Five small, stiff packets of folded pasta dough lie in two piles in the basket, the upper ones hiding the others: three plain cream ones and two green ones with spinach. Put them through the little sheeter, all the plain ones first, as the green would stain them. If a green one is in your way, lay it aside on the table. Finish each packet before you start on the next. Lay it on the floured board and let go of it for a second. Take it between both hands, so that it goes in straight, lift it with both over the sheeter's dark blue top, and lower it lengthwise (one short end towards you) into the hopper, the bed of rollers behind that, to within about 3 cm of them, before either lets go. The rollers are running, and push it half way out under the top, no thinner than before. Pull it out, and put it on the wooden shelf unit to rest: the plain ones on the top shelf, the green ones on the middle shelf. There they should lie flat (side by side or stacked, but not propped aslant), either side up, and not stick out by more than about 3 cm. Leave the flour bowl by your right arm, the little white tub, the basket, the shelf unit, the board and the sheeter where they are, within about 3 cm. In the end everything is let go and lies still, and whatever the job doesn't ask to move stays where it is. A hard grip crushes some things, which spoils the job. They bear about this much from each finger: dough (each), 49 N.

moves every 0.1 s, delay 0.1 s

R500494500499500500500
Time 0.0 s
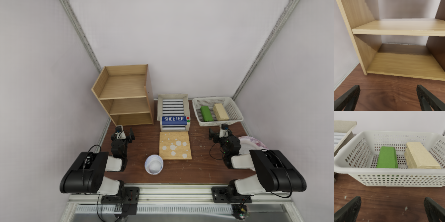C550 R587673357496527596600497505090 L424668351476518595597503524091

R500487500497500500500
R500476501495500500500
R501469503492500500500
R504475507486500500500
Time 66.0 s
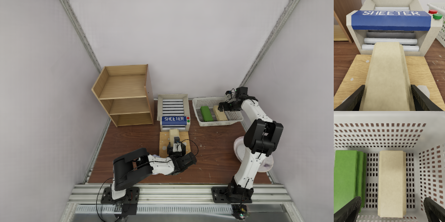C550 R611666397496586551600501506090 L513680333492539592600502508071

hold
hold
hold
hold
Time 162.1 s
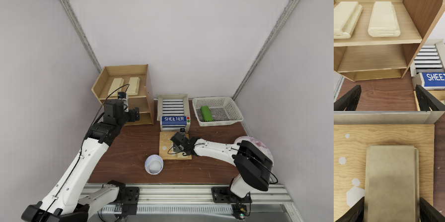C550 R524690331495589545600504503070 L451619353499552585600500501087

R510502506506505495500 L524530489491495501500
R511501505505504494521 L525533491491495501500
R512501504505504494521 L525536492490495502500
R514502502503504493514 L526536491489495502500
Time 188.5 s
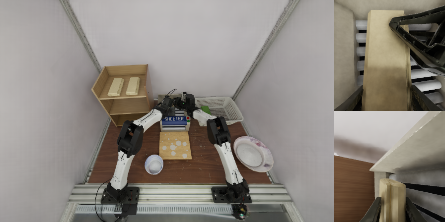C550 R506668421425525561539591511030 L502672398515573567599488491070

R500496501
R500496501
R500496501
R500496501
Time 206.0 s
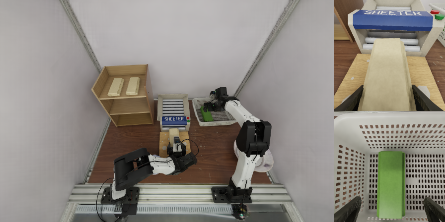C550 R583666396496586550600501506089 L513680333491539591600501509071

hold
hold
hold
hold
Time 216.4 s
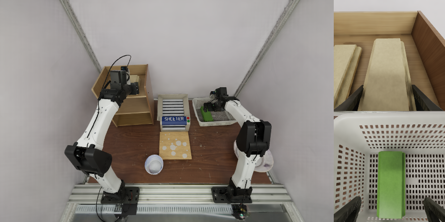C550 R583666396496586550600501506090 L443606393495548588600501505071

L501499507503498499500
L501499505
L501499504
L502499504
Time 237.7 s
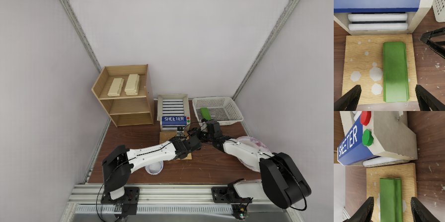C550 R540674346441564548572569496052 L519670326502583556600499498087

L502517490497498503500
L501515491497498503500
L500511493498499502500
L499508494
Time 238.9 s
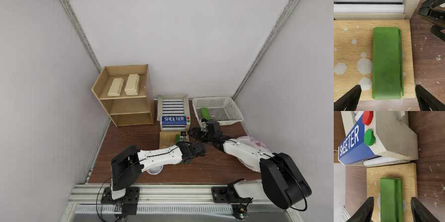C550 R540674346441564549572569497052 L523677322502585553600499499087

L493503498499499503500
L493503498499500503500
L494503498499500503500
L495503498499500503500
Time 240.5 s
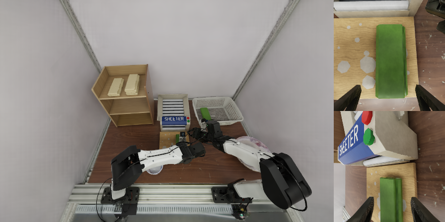C550 R540674346441564548572569497052 L522677321499586552600502499087

hold
hold
hold
hold
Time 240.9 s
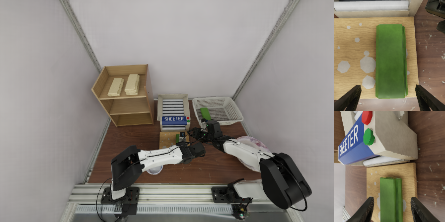C550 R540674346441564548572569497052 L522677321499586552600502499087

hold
hold
hold
hold
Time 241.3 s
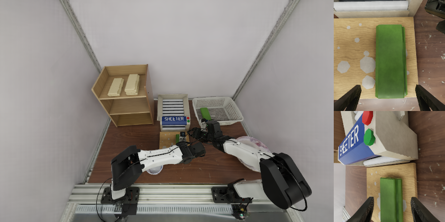C550 R540674346441564548572569497052 L522677321499586552600502499087

hold
hold
hold
hold
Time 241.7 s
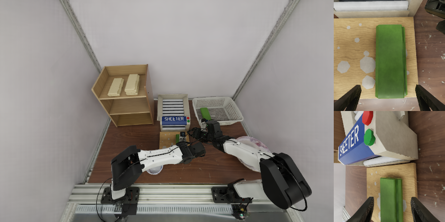C550 R540674346441564548572569497052 L522677321499586552600502499087

hold
L501504501
L502508501
L503515501501499500500
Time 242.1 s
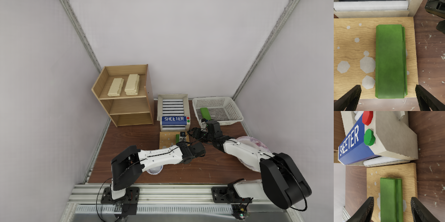C550 R540674346441564548572569497052 L522678321499586552600502499087

L504520502
L503525501
L501529500
L498527499
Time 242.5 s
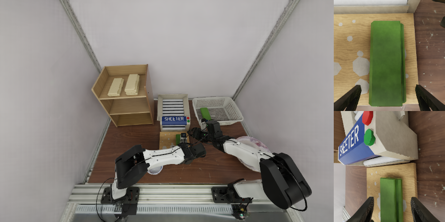C550 R540674346441564548572569497052 L524683322499585552600501500087

L498524499
L499515499
L499508499
L498505499500499500494
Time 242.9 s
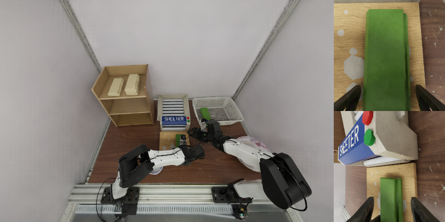C550 R540674346441564548572569497052 L524689322499585552600501500087

L496505498500499501494
L496505498500499501489
L495505498500499501489
L496504498500500501489
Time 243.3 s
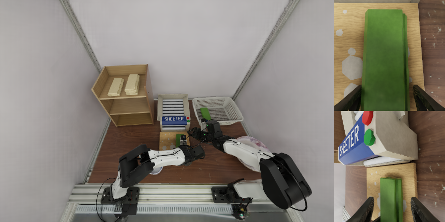C550 R540674346441564548572569497052 L524689322499585552600501501074

L497503499500500501489
L499501500500500500489
L498501500500500501494
L499501500500500500494
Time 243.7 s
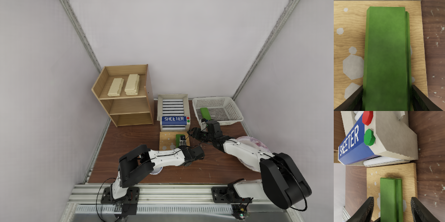C550 R540674346441564548572569497052 L524690322499585552600501501070

L498499499499500496494
L497497499499500491504
R497501500 L497495499498501485500
R494503499 L498493497496502481500
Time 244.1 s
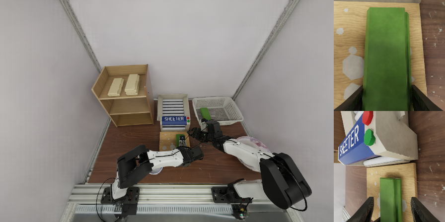C550 R540674346441564548572569497052 L523689321505584554600494501070

R490505498 L499492498494502479500
R486507498 L499491497493503481500
R486508498 L500492498494503484500
R489511498500500501500 L501491498494502485500
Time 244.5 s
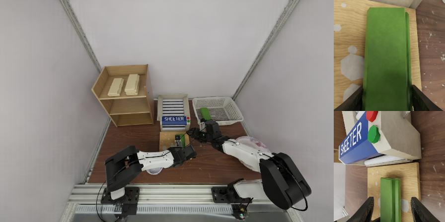C550 R536674346440564549572569498052 L522688321520583552597477499070

R491512499 L500492497494502486500
R491513498 L501491497494502486500
R492514496 L501490497495501487500
R492515495 L501489497495501485500
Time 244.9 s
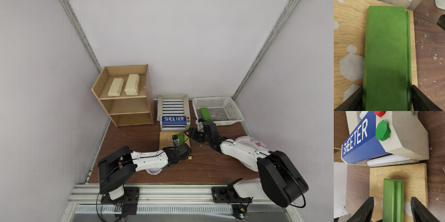C550 R534674346440563550572570500052 L521687321530581550594466499070

R493516495 L501488497494502483500
R495516495 L501489497494502486500
R498515495497500499500 L503490497495501490500
R500514495497500499500 L504492497496501494500
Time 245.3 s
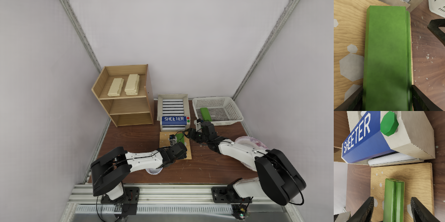C550 R532674346440562550572570500052 L520686321538579548590457499070

R501514495497500499500 L504492498497501495500
R501514495497500499500 L503492498497501495500
R501514495497500499500 L503492498497501495500
R501512496 L503493498497501496500
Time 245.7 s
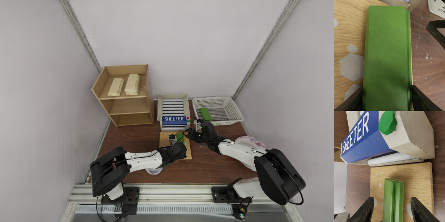C550 R532676346440563549572569499052 L520686321539579547590456500070

R500507497 L503494498498501497500
R499502499 L503495498
L503496498
L503497499
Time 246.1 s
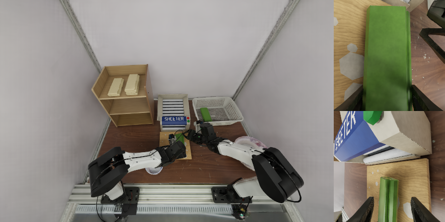C550 R532678345440564548572569498052 L520685321541579546589454501070

L503497500
L503497500
L503498500
L503498501
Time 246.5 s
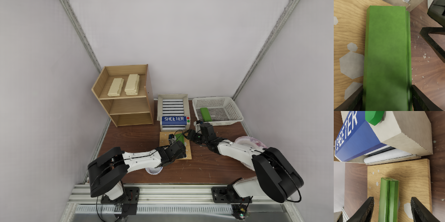C550 R532678345440564548572569498052 L520685321541579545589454501070

L502498501
L502498501
L502498501
L502498501
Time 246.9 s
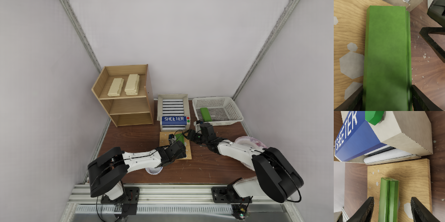C550 R532678345440564548572569498052 L520685321541579545589454501070

L502498501
L502498501
L502498501
L502498501
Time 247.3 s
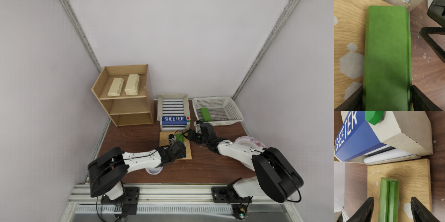C550 R532678345440564548572569498052 L520685321541579545589454501070

L502498501
L502498501
L502498501
L502498501
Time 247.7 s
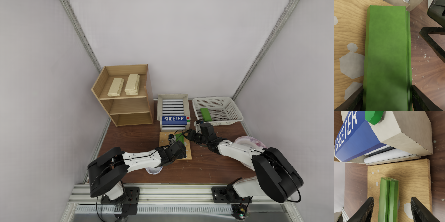C550 R532678345440564548572569498052 L520685321541579545589454501070

L502498501
L502498501
R497504499497501500500 L501498501
R493508499495503500500 L501499502
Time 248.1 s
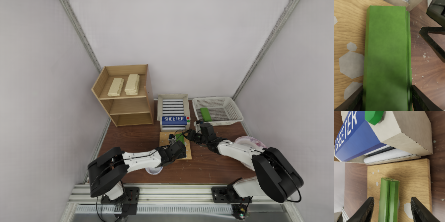C550 R532678345440564548572569498052 L520685321541579545589454501070

R490511499495503500500 L501498502
R489509502496503501500 L501499502
R489504505499503502500 L501499501
R490499508501503502500 L500499502
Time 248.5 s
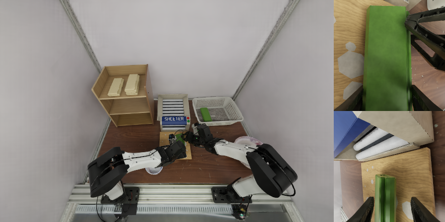C550 R529684342442569544573567491052 L521685321541579545589454501070

R491493509502502502500 L500499502
R492493509503502502500 L500499502
R491493510503501503500
R489494510504501503500
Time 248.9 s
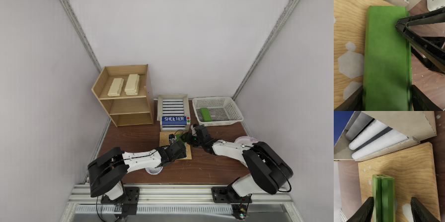C550 R527686342442569544573567490052 L521685321541579545589454501070

R489495509503501502500
R491493509503501502500
R494492509503501502500
R496492509503501502500
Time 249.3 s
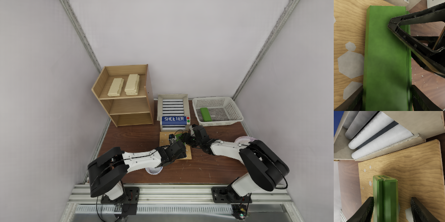C550 R526687343442569544573568490052 L521685321541579545589454501070

R496492508503501502495
R496492508503501502495
R496492508503501502494
R497493507502500501494
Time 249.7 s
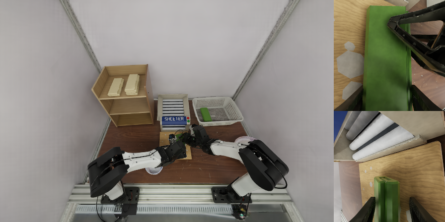C550 R525686343442568545572568490046 L521685321542579544588453501070

R497493506502500501495
R498495504
hold
hold
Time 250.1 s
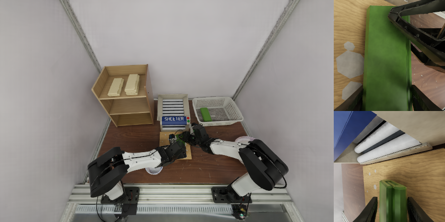C550 R524685345441566546572569491041 L521685321542579544588453501070

hold
R501501499500500500495
R501500499500500500495
R501501499500500500494
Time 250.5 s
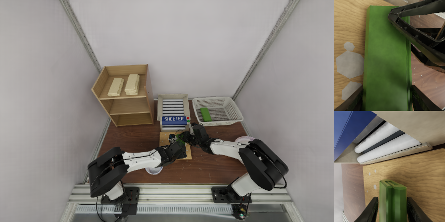C550 R524685345441566546572569491037 L521685321542579544588453500070

R501500499500500500494
R501501499500500500494
R500500499500500500494
R500500499500499500494
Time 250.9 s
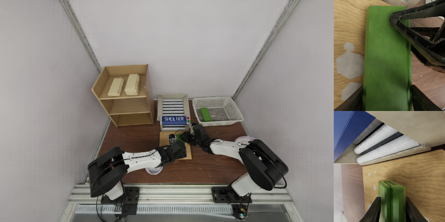C550 R525685345442567547572569491031 L521685321542579545588453501070

R500501498500499500495
R500500499500499500495
R500501499500500500507
hold
